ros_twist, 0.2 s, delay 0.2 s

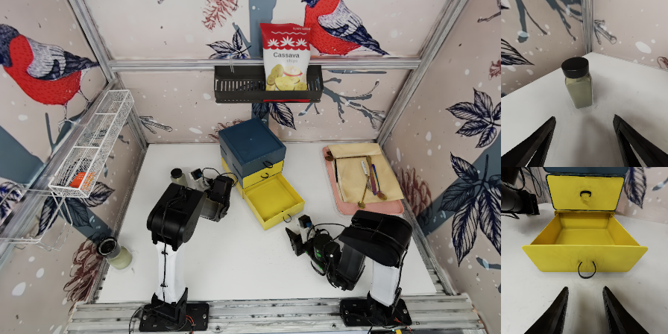R 272 -87 41, 83 44 -34, 47 -88 1, 49. L 440 298 61, 64 70 -32, 70 -70 -12, 78. Camera -133 85 883, 64 -2 -77, -2 -100 1

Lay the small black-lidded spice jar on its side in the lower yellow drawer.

right_twist: {linear: {x: 0.000, y: 0.000, z: 0.000}, angular: {x: 0.00, y: 0.00, z: 0.00}}
right_gripper: {position: 0.049}
left_twist: {linear: {x: 0.001, y: 0.007, z: -0.012}, angular: {x: 0.01, y: -0.01, z: 0.03}}
left_gripper: {position: 0.079}
